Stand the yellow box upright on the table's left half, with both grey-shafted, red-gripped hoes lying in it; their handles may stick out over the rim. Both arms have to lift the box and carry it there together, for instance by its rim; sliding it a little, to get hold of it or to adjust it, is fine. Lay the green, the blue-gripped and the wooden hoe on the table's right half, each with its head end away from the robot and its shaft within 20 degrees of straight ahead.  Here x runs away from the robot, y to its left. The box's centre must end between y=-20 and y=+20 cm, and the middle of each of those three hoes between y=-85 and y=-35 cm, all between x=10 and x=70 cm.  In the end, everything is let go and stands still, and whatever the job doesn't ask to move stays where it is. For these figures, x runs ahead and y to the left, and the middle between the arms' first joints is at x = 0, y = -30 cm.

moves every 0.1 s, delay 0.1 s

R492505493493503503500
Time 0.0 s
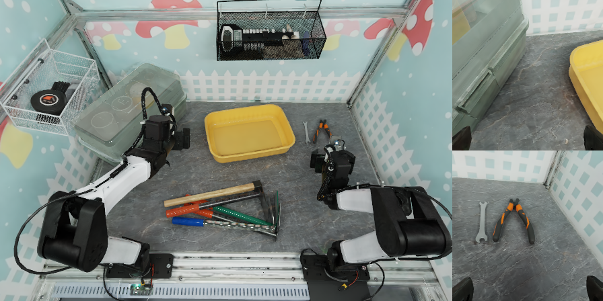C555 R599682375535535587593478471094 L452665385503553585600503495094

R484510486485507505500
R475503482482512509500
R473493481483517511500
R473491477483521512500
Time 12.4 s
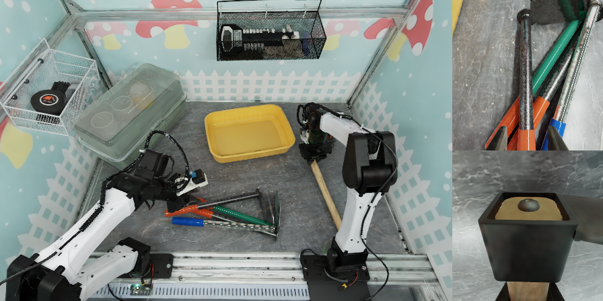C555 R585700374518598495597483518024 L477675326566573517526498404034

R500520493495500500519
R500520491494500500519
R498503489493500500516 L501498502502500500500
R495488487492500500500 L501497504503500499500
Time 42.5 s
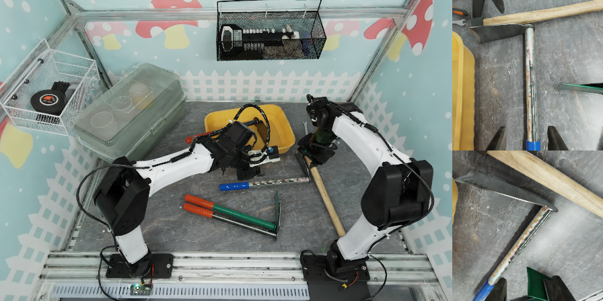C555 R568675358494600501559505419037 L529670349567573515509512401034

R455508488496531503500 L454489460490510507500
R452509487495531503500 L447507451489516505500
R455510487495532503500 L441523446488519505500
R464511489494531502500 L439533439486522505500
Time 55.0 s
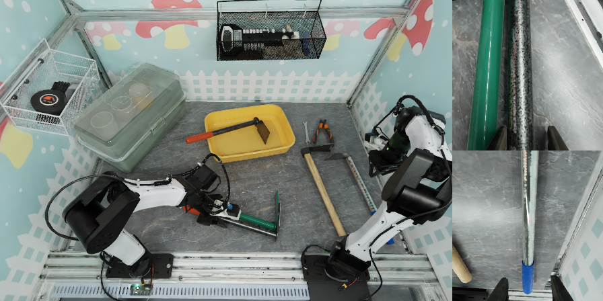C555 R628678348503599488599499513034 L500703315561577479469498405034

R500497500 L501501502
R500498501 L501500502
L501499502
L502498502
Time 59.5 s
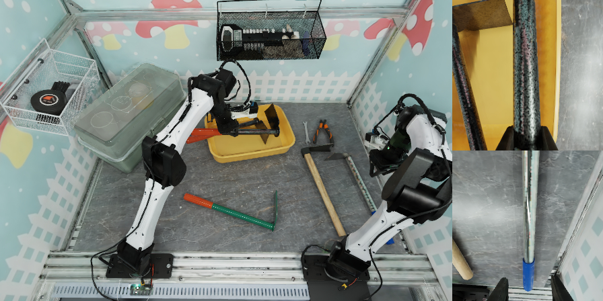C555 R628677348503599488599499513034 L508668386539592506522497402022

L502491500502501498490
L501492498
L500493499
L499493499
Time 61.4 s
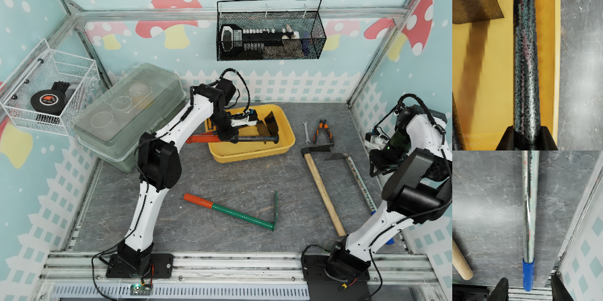C555 R628677348503599488599499513034 L509681383539592503521494402022

L517529508508498496490
L511522508507498497490
L506519507505498498490
L503508506504498499490
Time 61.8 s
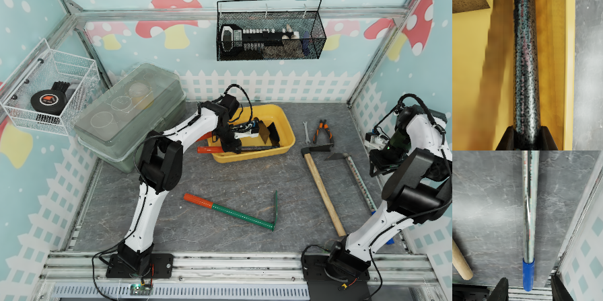C555 R628677348503599488599499513034 L512692383541591505521496402022

L501504503503498500490
L501504502
L500504501
L499505500500498502515
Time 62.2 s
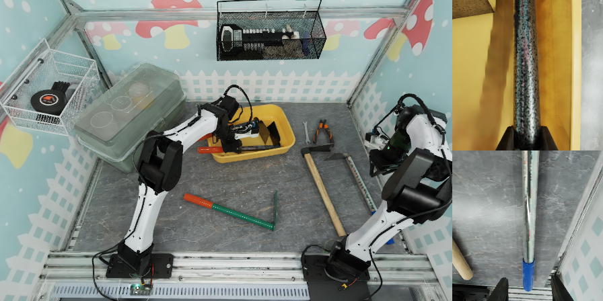C555 R628677348503599488599499513034 L512692383542590507521498402022

L498505499500499502515
L493491495498499503513
L486480489496499505500
L481466488495499505500
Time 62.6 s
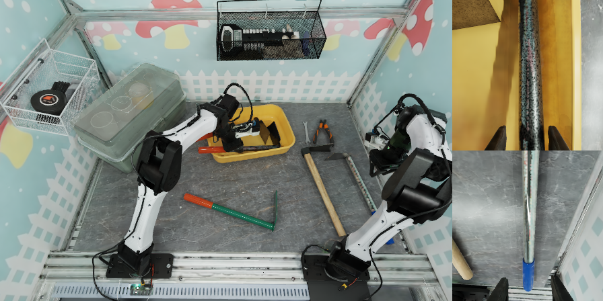C555 R628677348503599488599499513034 L513688384544589509521500402035

L477455488495498505500
L477457479496501504500
L474464470496504504500
L476489450495510502500
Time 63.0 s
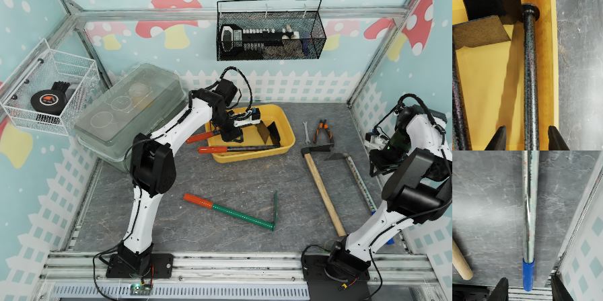C555 R628677348503599488599499513034 L512670383548587513520504402035

L479511437494516501500
L482529427493519501500
L487531431495521499500
L491529431497522497500
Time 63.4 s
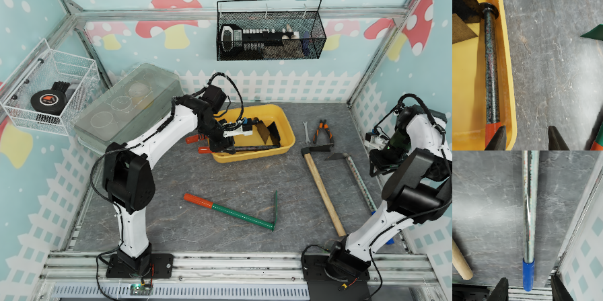C555 R628677348503599488599499513034 L504668362552585502504500400035

L493525430498522496500
L493524429498522496500
L492524429497522496500
L492524436496520497500
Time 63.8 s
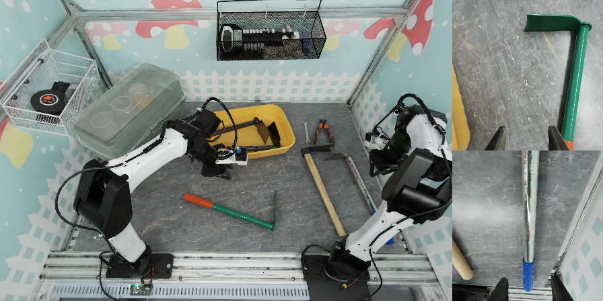C555 R628677348503599488599499513034 L503671342558581492484502401035

L491524442495518499500
L493520462496512501500
L493517478495506503500
L493515490495502505500
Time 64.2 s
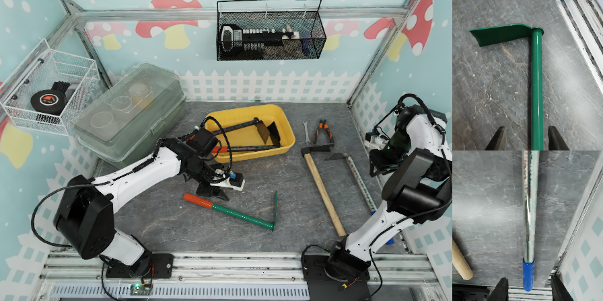C555 R628677348503599488599499513034 L502674327561577483468504405035

L493516492495501506500
L492517491494501507500
L491517491494500507500
L492516491494500507500
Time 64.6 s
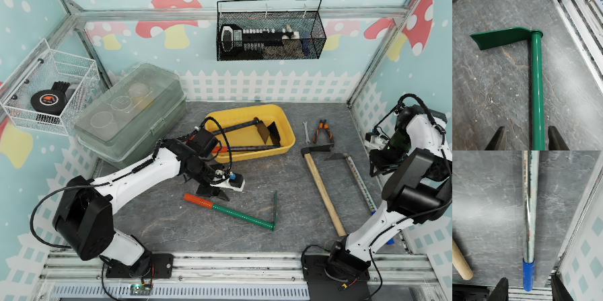C555 R628677348503599488599499513034 L502673327561577482467505406035

L493515493494500506500
L495511496496500505500
L496507498498500503500
L497503500
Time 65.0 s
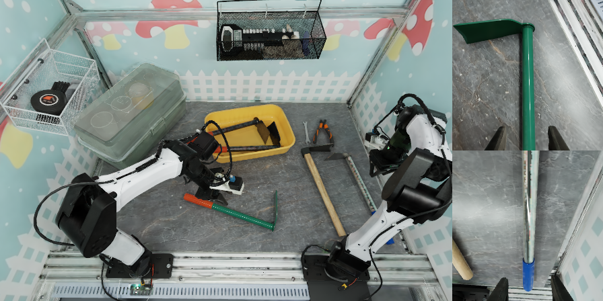C555 R628677348503599488599499513034 L501677325558578478466499406035

L499501501
hold
hold
hold
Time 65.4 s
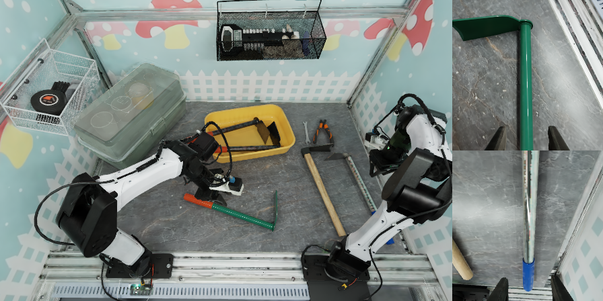C555 R628677348503599488599499513034 L500677324557579478466498406035

L507512503502500498500
L514524505504499497500
L519540502503499497500
L522546502503499498500
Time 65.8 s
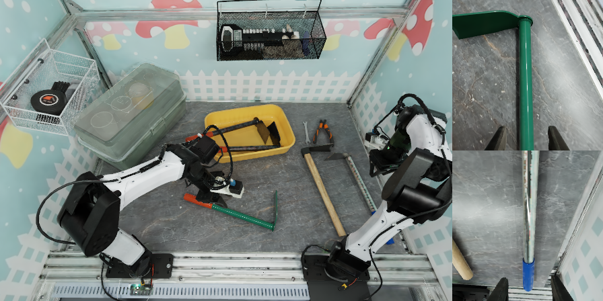C555 R628677348503599488599499513034 L502685323556579477465498406035

L519539504503498498500
L516528507503497497500
L514519509503497496500
L513517508503497496500
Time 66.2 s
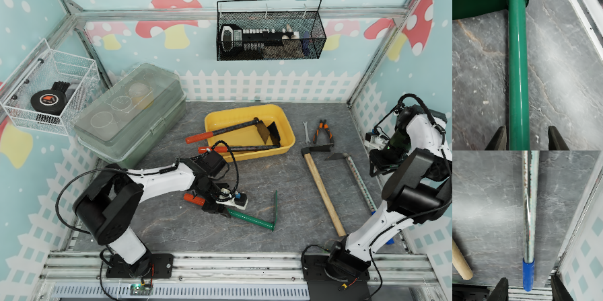C555 R628677348503599488599499513034 L504697322555580477464497407035

L510519504502498498500
L507520501500498499500
L506513503
L506506504
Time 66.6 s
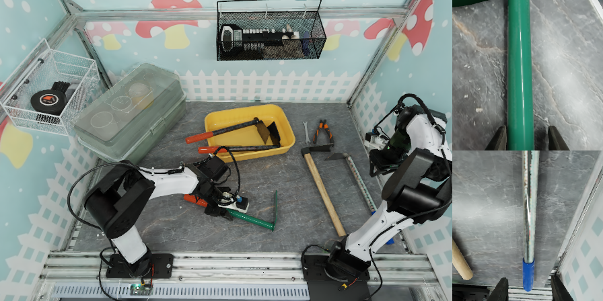C555 R628677348503599488599499513034 L506703321555580477465497406035

L506500504501498498500
L505499503
L503499502
L503499502
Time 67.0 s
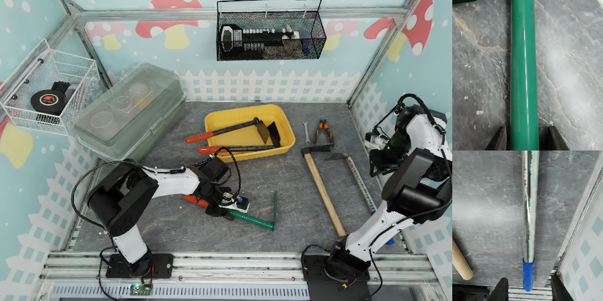C555 R628677348503599488599499513034 L506704322556580478466498406035

L502499501
hold
hold
hold
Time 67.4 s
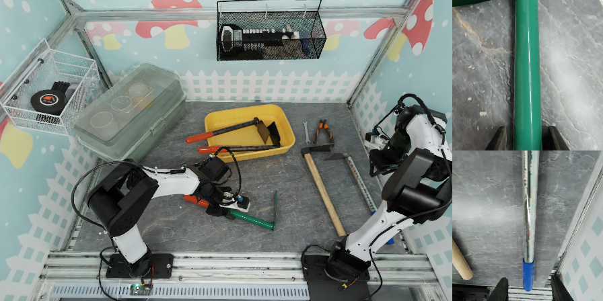C555 R628677348503599488599499513034 L507704322557579479467499406035

hold
hold
L499501499500500500465
L499501499500501500465
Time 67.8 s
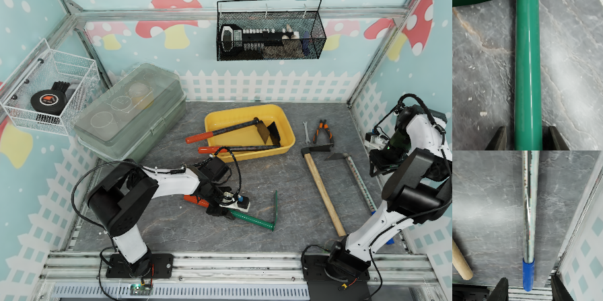C555 R628677348503599488599499513034 L507704322557579479467498406028

L499494498500501501480
L498489498499500501480
L498478498499499501480
L500466500500498500490
L508458505502492498490
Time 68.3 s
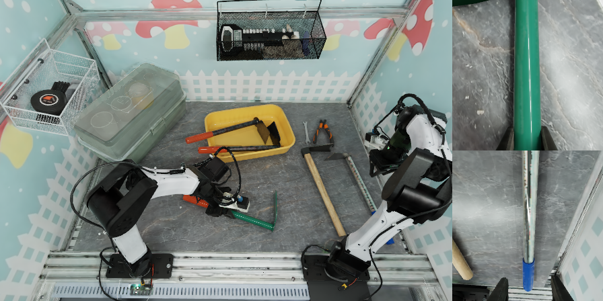C555 R628677348503599488599499513034 L505703321554581477468495405021

L518452511504486495490
L525454515505480492490
L528458517505476491490
L528463519505473491490
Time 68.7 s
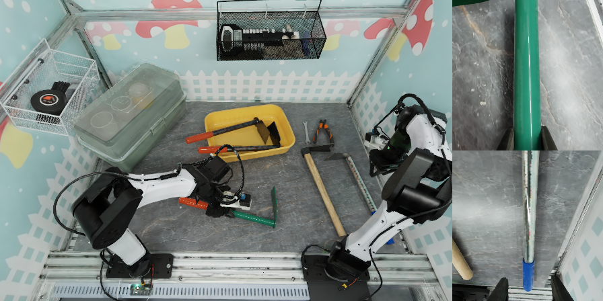C555 R628677348503599488599499513034 L506697320554583484480494402021

L528466519505471492490
L527468519505470492490
L527468520506469492490
L527467522507469491490
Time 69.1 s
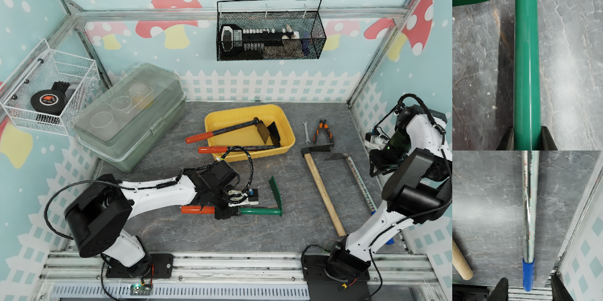C555 R628677348503599488599499513034 L511694321553585498505495400021

L527465524507468490490
L529463526508468490490
L531460528509467489490
L534458530510467488490
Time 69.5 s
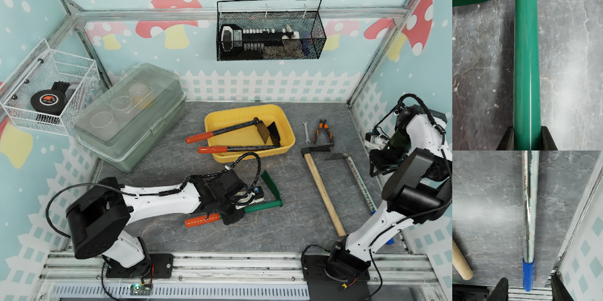C555 R628677348503599488599499513034 L515693321547587515535497406021

L534460530510467489490
L531466529509467490490
L528469528509466492490
L525470527509466492490
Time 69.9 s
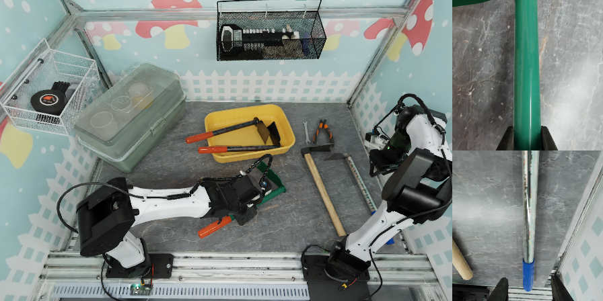C555 R628677348503599488599499513034 L522690324541586530558500419021

L524470527509466492490
L522470527509466493490
L521472526509465493490
L519473525510465494490
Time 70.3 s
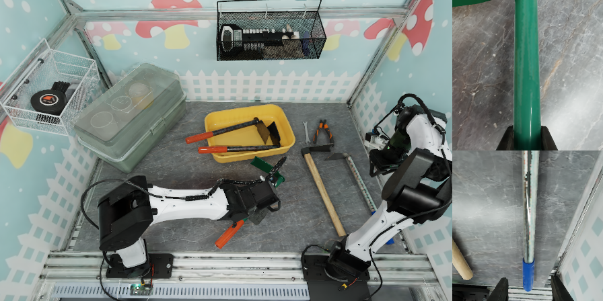C555 R628677348503599488599499513034 L528689326530586542579503438021

L516475524510466495490
L513476524510466496490
L511477524510466497490
L508478523511466498490
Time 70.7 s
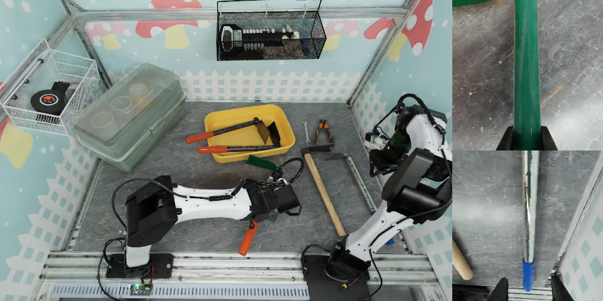C555 R628677348503599488599499513034 L533689328518585549591503460021

L505479521511466500490
L502480519511467501490
L499481518511467502490
L501483519512468501490
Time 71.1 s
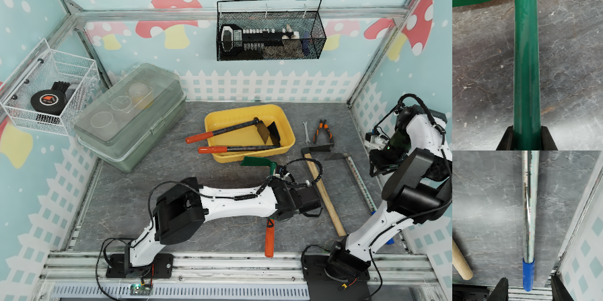C555 R628677348503599488599499513034 L540689331501585553600504492021

L504486521512470500490
L507500524512477500490
L507513526511483501490
L498508522510489503490
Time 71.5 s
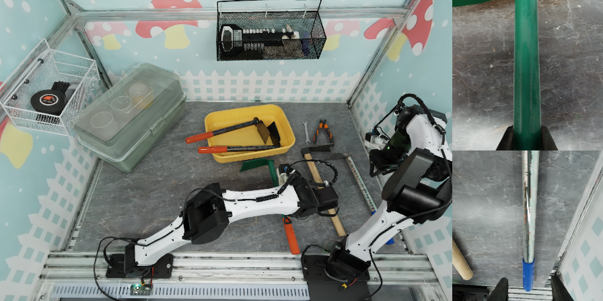C555 R628677348503599488599499513034 L547694334492584554599500516021

L494496518510493503490
L491482517510496502490
L492474518511497501490
L493474518511498502490
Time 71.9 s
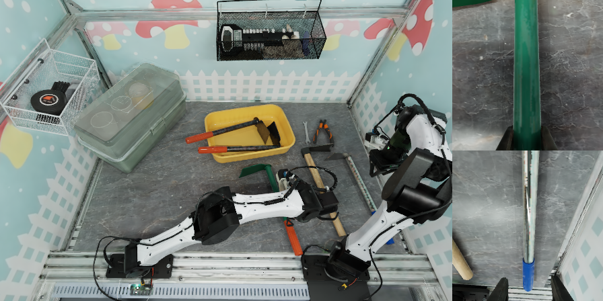C555 R628677348503599488599499513034 L548700334488584553598502519021

L493474518511498502490
L494475517510498502490
L495480514509499501490
L495486509507499501490
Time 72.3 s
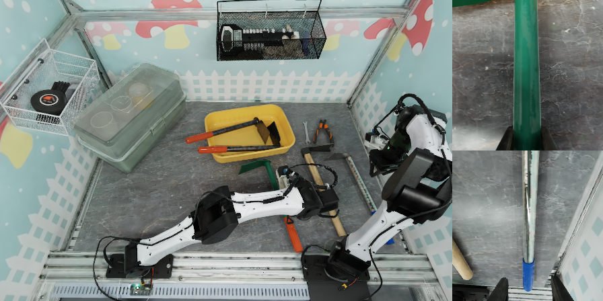C555 R628677348503599488599499513034 L547696337487581557598501521021

L497491504504500501490
L498493501
L499494500
L500495499
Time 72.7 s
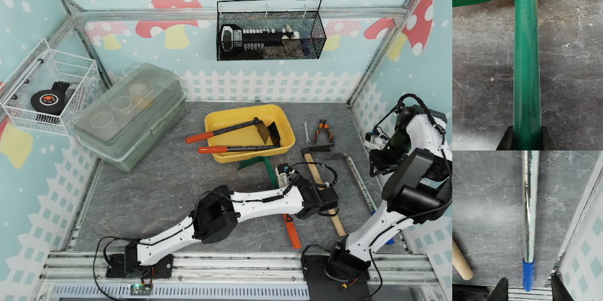C555 R628677348503599488599499513034 L546695339485579560598502522021

L500496499
L500498499
hold
L501503499
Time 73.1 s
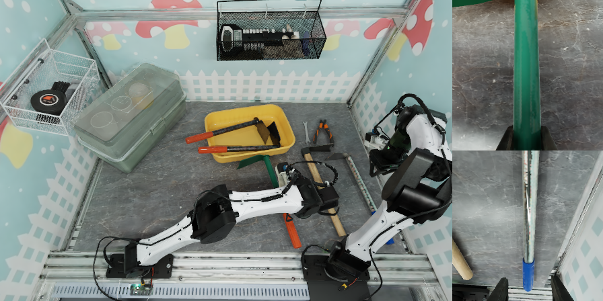C555 R628677348503599488599499513034 L546693339486578560598501522021

L501503499
L501503499
L500503500
L500503500
L501502500
L502501499
L502500500
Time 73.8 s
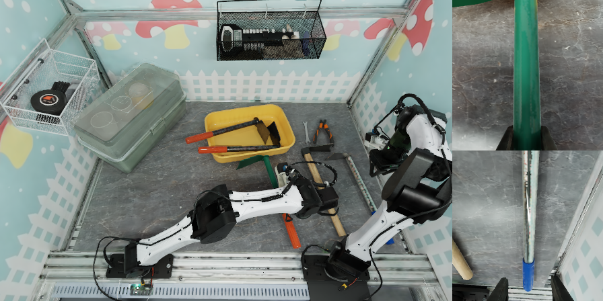C555 R628677348503599488599499513034 L545693339486578560598501522021

hold
L503510502
L504519504501500498490
L503525504
L500529503
L500523503500500500490
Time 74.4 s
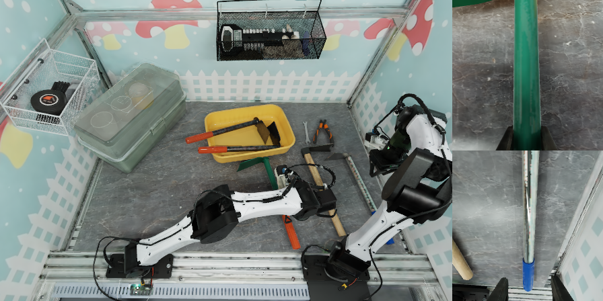C555 R628677348503599488599499513034 L546698339486578560598500522021

L500522503
L499516503
L498513503
L499509503
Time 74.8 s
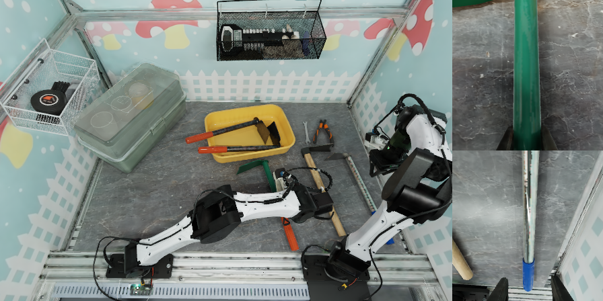C555 R628677348503599488599499513034 L546702339487578561598499522021

L499507502
L496507501499501504516
L495508501499501504516
L493492500499501505515
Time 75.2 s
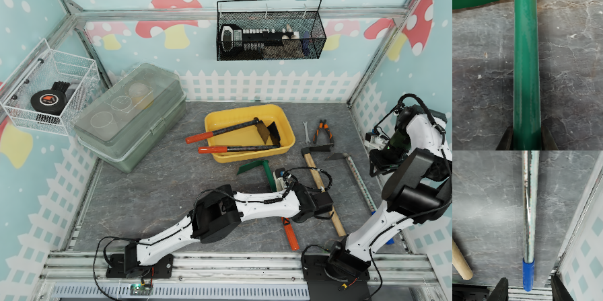C555 R628677348503599488599499513034 L546702340487577562598499522035

L492479498497500504500
L489462502496500503500
L485450507496500501500
L477444516496500501500
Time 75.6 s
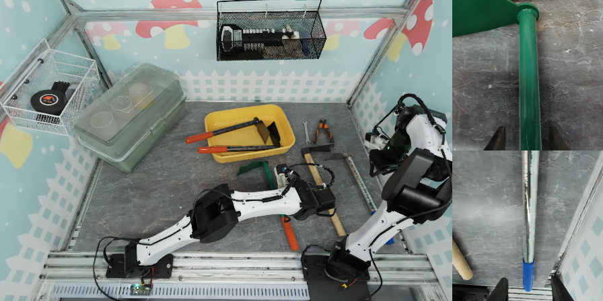C555 R628677348503599488599499513034 L545694341486576563598500521036

L472443522496500500500
R488496509505501501500 L468453530495501499500
R476492518509503502500 L465463535495502498500
R461487530514505504500 L461481539494504498500
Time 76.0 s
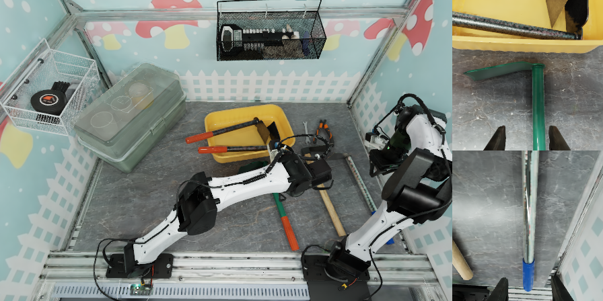C555 R628677349503599488599499513034 L536673351487575565597496524036

R448482539519507506500 L460497541493506496500
R442480543523508507500 L462509542491508495500
R441482545524510508500 L466513543491510493500
R441487546525511510500 L470512544491511491500
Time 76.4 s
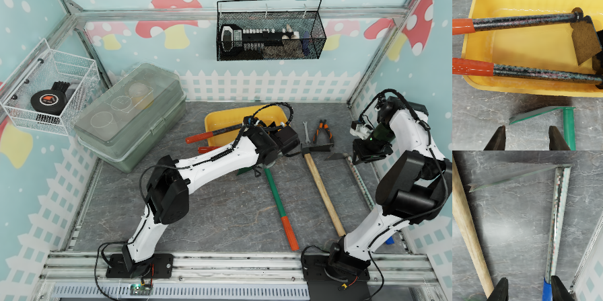C555 R610673362499600506599500511034 L514667369486577562597497526036

R441491549526512511500 L471512544492511491500
R441495549526512511507 L473510544492512490500
R441495552527512511507 L473511544492512490500
R442495552528512511507 L473511544492513489500
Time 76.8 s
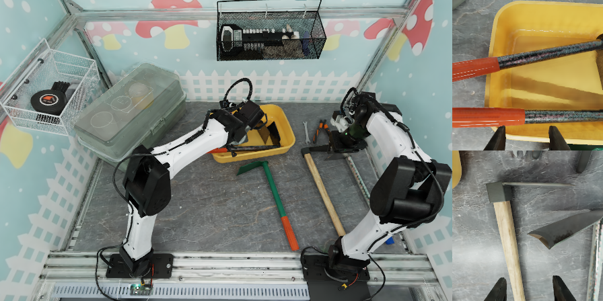C555 R591675373493597524600506505041 L497667385489581558597495525036

R443494552528512512500 L473512544493513489500
R450494545524511511500 L474515544493513489505
R456493539521511510500 L476517546494513488505
R474490529516509507500 L484522544495513489508
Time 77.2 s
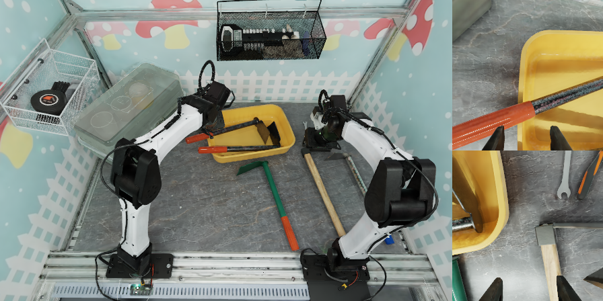C555 R574678383487590541599514500044 L479667399495584555597491523041

R488490520511507505500 L489530541495512490505
R498490515508505503500 L504530525495512491500
R502492511506504502500 L515524514496511492500
R502493509506503501500 L522516507498510492500
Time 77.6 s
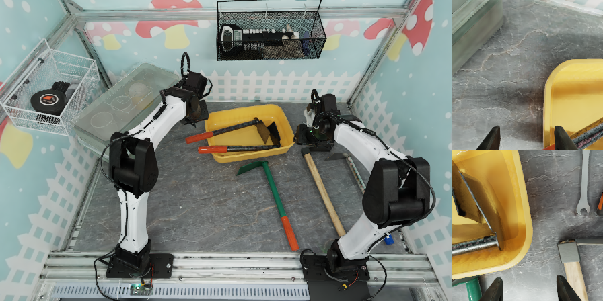C555 R570678386486588546598517498044 L470671408498585552597489521045

R502493508505503501500 L524513507498508492500
R501495507504502501500 L522513506498507492500
R501495504503501501500 L521513506498506493500
R501496502 L518514504498505494500
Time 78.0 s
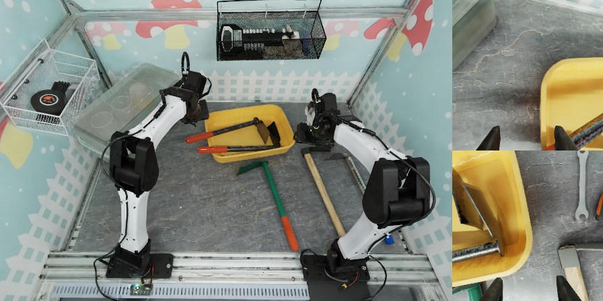C555 R570677388486586549598518496044 L472672409502585552598487518045

R501498500 L514510502498504495500
R500498499 L509504501500503496500
R499498499 L505499501
R499497499 L501498501
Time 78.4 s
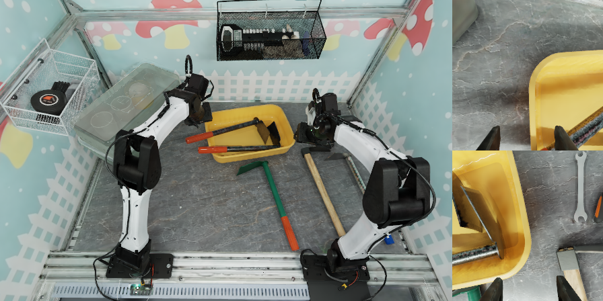C555 R570677389486586550598519496044 L476675410508586550597482514045

R499497499
R500498499 L498500498
L498500498
L498500498
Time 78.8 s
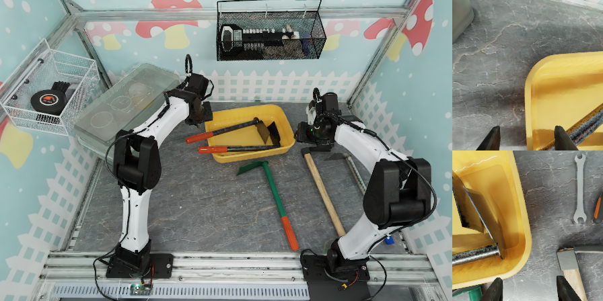C555 R570676389486585550598519496044 L476675410509586551597482513045

L498500498
L498500498
L498500499
L498499499
L498498499
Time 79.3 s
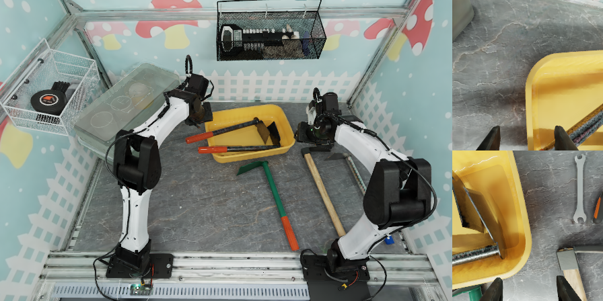C555 R570676388486585550598519496044 L476675410509586550597482513045

L498498499
L499497500
L499496501
L499496501
R498509509501500500500 L501506509
R495518518 L504516517
R494527523 L506526522
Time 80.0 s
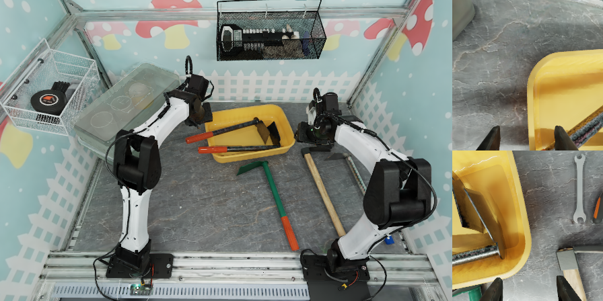C555 R570676389486585551598519496044 L476676410509586550597482514045

R492534524 L507536525
R492532521 L506542520
R492527519 L505539517
R491528516 L506534515
